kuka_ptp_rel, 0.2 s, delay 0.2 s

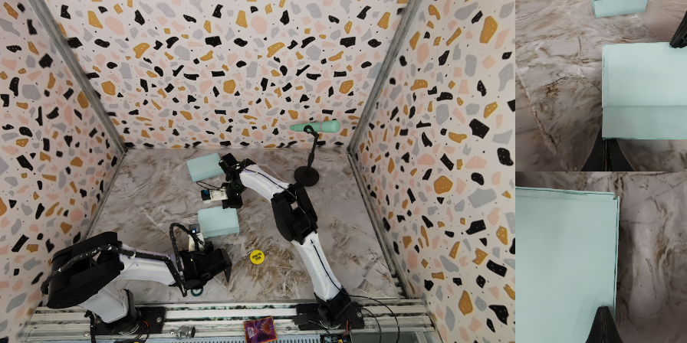R joints 36 135 115 -58 -20 -65, 375 38 56, -3 39 -92, 98 21 6, 0. L joints -66 93 34 -14 -56 -68, 231 121 46, 83 17 -53, 19 -98 -2, 0. Camera -142 -67 858, 66 -3 -75, -2 -100 1

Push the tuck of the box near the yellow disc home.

R: PTP_REL {A1 -0.10, A2 0.04, A3 0.08, A4 -0.07, A5 -0.02, A6 -0.10}
L: PTP_REL {A1 -0.08, A2 0.09, A3 0.16, A4 -0.46, A5 -0.19, A6 -0.64}
L: GRIP(18.0)
